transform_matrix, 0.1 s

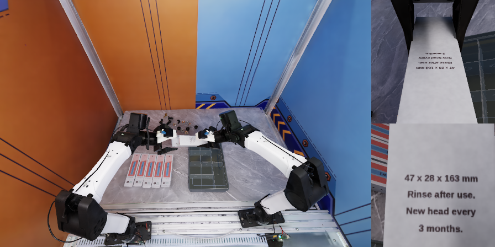R 313 -58 226, 25 81 -54, 92 -3 39, 48. L 297 63 279, 17 -87 -46, -92 2 -38, 79. Camera -123 35 847, 67 -4 -74, -10 -99 -3
right matrix: -0.298 0.922 0.247 0.313 0.591 -0.025 0.806 -0.058 0.750 0.387 -0.537 0.226; gripper: 0.048
left matrix: -0.346 -0.923 0.171 0.297 -0.493 0.024 -0.869 0.063 0.798 -0.385 -0.464 0.279; gripper: 0.079

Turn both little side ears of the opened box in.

right matrix: -0.299 0.922 0.248 0.313 0.591 -0.025 0.806 -0.058 0.749 0.387 -0.537 0.226; gripper: 0.036
left matrix: -0.337 -0.923 0.184 0.298 -0.508 0.014 -0.861 0.064 0.793 -0.384 -0.473 0.272
